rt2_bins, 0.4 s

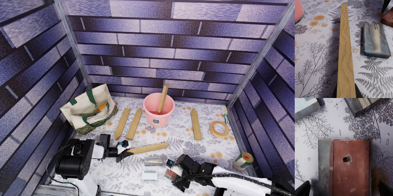R 125 -123 18, 20 35 -92, 87 -50 0, 92. L 258 145 26, 18 -89 -43, -98 -20 0, 18. Camera -115 51 885, 70 -1 -71, -1 -100 1

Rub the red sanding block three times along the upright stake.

0 127 126 128 126 131 128 114 127 127 130 124 125 127 255
